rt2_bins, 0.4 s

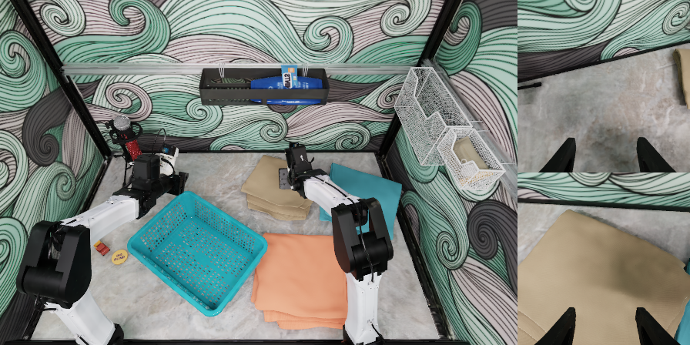R 528 -173 108, 68 5 -73, 7 -100 0, 57. L 497 207 159, 82 -19 -53, -26 -97 -5, 56. Camera -125 -63 890, 65 0 -76, 0 -100 0

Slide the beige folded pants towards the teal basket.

0 155 150 101 127 153 131 104 156 106 124 137 142 116 104
